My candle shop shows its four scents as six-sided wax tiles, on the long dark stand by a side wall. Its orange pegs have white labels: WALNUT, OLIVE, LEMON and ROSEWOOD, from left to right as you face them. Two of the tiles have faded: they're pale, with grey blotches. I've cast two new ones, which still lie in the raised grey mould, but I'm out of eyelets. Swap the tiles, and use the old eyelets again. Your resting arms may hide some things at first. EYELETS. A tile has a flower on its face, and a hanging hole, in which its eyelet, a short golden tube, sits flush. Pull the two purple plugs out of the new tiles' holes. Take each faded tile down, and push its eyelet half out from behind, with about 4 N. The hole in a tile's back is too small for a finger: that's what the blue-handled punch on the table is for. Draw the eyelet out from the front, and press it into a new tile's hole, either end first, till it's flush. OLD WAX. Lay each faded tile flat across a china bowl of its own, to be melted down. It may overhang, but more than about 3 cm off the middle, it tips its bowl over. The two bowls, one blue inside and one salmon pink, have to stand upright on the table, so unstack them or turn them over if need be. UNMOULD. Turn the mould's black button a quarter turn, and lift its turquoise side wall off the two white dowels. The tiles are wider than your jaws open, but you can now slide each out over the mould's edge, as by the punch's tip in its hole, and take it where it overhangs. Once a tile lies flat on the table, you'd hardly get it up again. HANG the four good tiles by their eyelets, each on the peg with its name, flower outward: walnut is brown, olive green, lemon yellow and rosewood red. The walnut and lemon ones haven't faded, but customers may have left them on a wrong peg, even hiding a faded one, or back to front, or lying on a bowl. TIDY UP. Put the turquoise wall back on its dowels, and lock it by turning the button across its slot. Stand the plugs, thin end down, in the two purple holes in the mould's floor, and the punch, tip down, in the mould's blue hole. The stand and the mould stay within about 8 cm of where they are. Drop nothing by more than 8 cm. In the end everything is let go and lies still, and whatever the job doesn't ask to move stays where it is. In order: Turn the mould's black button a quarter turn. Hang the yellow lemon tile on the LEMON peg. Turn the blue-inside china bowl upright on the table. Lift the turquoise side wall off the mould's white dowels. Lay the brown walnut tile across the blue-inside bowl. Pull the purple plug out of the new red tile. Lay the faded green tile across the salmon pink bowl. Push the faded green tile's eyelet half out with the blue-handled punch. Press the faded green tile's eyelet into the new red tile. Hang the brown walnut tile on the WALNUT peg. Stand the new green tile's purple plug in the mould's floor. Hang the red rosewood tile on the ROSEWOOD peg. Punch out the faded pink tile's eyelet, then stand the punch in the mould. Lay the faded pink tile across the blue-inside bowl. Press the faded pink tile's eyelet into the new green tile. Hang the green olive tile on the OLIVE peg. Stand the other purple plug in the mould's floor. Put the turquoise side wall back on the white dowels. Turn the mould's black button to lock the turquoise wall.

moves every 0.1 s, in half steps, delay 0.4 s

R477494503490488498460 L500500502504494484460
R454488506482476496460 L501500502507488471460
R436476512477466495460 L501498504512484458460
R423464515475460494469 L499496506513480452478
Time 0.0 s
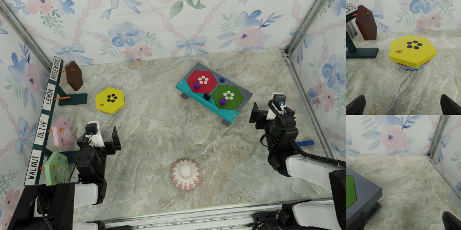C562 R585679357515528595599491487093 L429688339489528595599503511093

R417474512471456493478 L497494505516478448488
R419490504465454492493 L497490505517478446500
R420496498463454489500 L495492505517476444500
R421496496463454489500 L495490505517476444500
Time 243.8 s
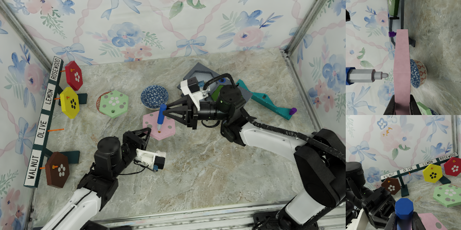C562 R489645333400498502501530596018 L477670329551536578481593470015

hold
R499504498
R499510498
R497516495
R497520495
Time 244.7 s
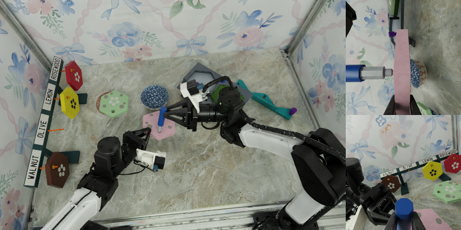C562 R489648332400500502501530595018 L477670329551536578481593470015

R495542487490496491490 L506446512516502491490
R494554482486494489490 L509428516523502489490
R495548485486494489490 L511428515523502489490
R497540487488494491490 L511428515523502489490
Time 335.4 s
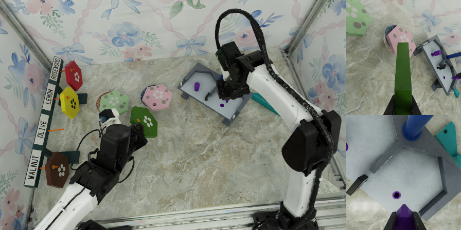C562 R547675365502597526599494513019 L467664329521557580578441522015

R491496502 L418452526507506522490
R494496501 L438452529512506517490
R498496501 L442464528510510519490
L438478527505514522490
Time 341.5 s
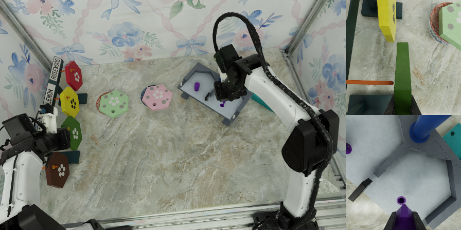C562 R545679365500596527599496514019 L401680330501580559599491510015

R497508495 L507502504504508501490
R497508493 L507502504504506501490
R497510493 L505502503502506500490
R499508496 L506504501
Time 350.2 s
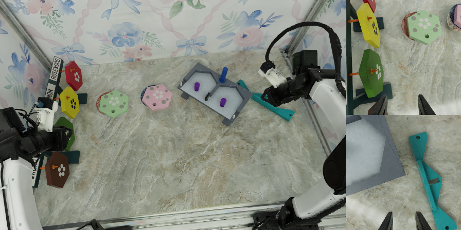C562 R584678364475589537584501554028 L412658324511579561599495490038

R536524512503472507500 L495500497
R521526509503472507500 L496500499
R517528514502474509500 L496500499
R521532509500478508500 L496500501
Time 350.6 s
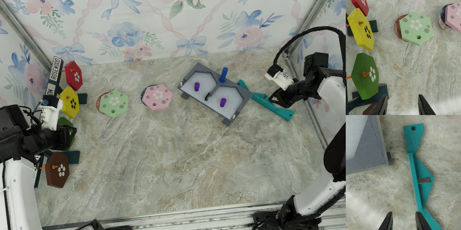C562 R594684367470589535576501565028 L415657324512579560599494487038

R516520504498486508500 L496500499
R501516502498490508500 L496500499
R489514504498494508500 L496500499
R485516503496496507500 L496500499
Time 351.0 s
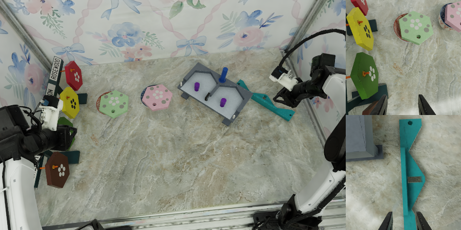C562 R599689370465588533568499574028 L415657324513579560599494487038

R485522503494498507500 L496500501
R485524503494498507500 L496500499
R483526504496498507500
R483526502494500507500
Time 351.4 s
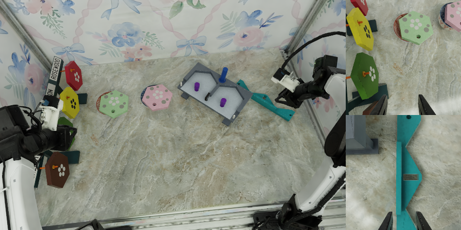C562 R601691370464587532565499576028 L415657324513579560599495486038

R486524499494500507500
R485522494492500508500
R488522491492500508500
R488520489490502508500
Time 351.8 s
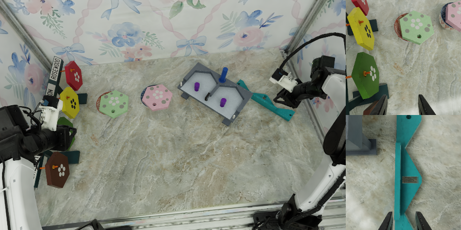C562 R600693372463587533564498577028 L415657324512579560599495487038

R488518489490502508500
R489520487490502508500
R489518487490500508500
R490512489492500506500
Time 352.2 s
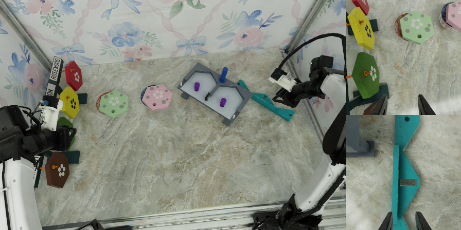C562 R600693373464587534563496577028 L415657324512579560599495487038

R494504492495500505500
R497498495
hold
hold
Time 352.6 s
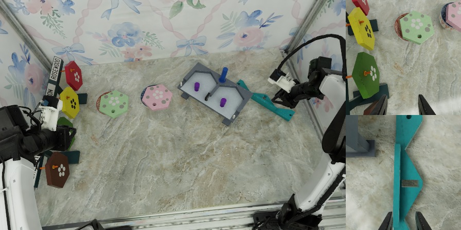C562 R599695372462587532564499577028 L415657324512579560599495487038

hold
R501496502
R501496504
R501496504
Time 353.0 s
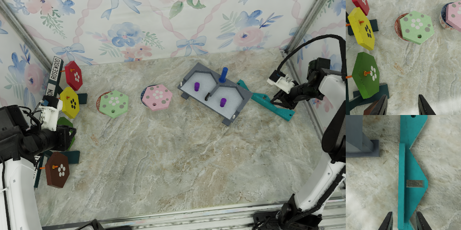C562 R599696371460587530564502577028 L415657324512579560599495487038

R501496504
R503496505
R501496504
R501496504
R501498502
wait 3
R493514503502502499500
R487526503
R485530501
R486534499
R490532500
R492534498499504498500
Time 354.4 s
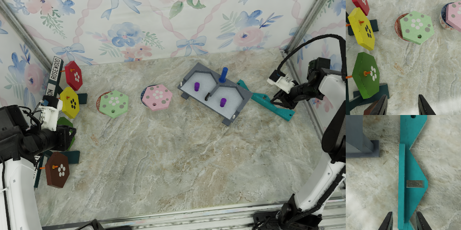C562 R598696372460587531564502577028 L415657324512579560599495487038

R495534495
R495534495
R499534498
R497536497
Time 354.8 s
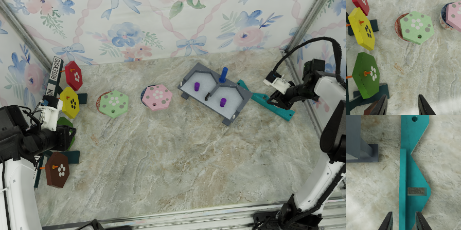C562 R596698373460586532564501577028 L415657324512579560599495487038

R495538497
R497532493
R500526492
R505522489
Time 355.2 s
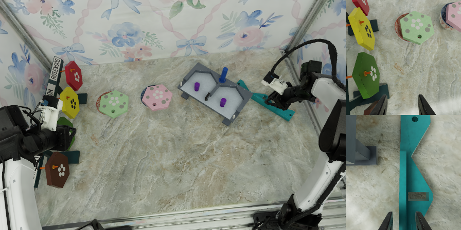C562 R595700374460586533564501576028 L415657324512579560599495487038

R505522489
R505522487
R505522487
R505518489
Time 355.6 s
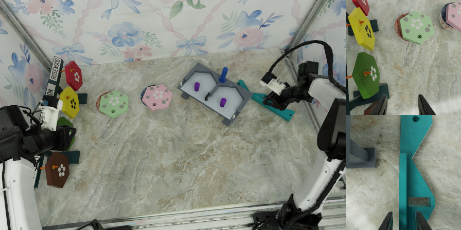C562 R593702375460586533564501577028 L415657324512579560599495487038

R503510495
R502504499
hold
hold
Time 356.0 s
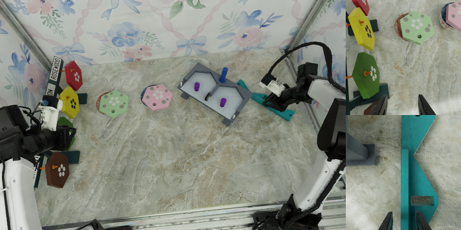C562 R594704373461586532565501576028 L415657324512579560599495487038

hold
R498502500500500502472
R498500500500500502472
R498500500500500502490
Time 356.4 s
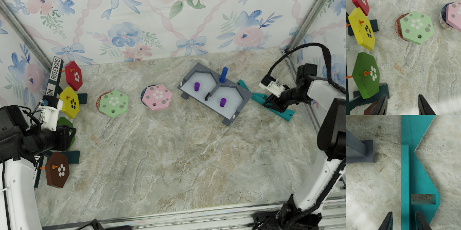C562 R594705373462587531565501576028 L415657324512579560599495487038

R498500500500500502492
R498502500500500502492
R498502500500500502492
hold
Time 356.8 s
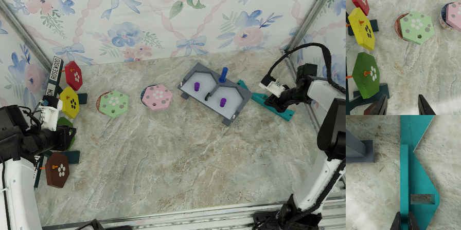C562 R594705373462587531565501576009 L415657324512579560599495487038

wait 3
R498474500
R498448500
R500422498
R504398501
R514362493512500501492
R524334483518498500492
R520354486520498501492
R524346483522496501492
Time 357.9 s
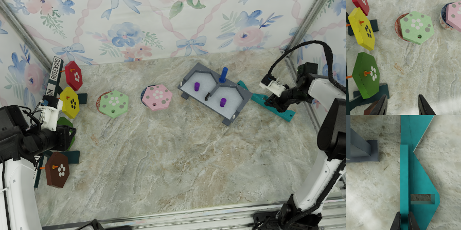C562 R594703372461588528565505576009 L415657324512579560599495487038

R522346476522494503492
R522334466521494505492
R515358473521494505492
R511350470523492505492
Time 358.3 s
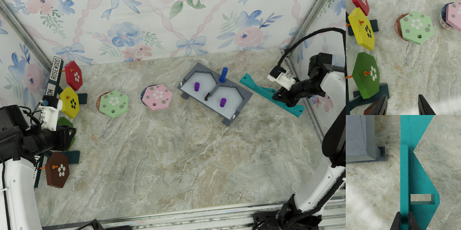C562 R597688370462587531566502575009 L415657324512579560599495487038

R504346464521490507492
R506330458523492507492
R498360463521492505492
R461392464515492506492
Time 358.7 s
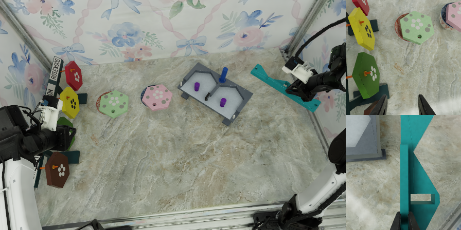C562 R603672367463586536567498574009 L415657324512579560599495487038

R425418468509490504492
R411426475509492504492
R405438484510494502492
R411454487510500502492
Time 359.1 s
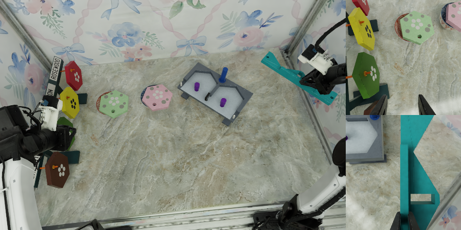C562 R607655364462583541567494574009 L415657324512579560599495487038

R414474492506502499492
R443478499506504499492
R445478508509504498492
R440476509511506498492
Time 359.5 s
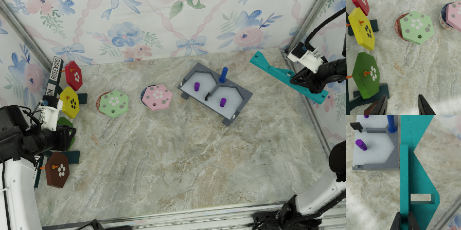C562 R593651362458583538563496578009 L415657324512579560599495487038

R426482508511504498492
R441472505513502499492
R443468507513504499492
R440468511513506499492
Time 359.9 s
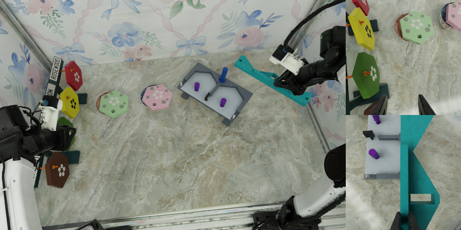C562 R582653361458584534562500578009 L415657324512579560599495487038

R428476510513506499492
R441474507512502501492
R442474509512504503492
R441474515512504503492
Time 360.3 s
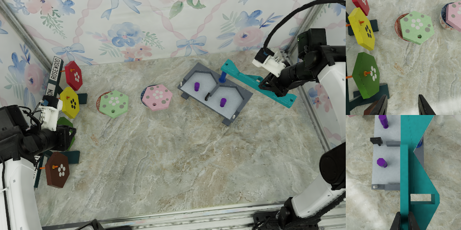C562 R571657361459586531562501579009 L415657324512579560599495487038

R426482518510504500492
R439482515510502502492
R436490518508502502492
R437492522508506502492
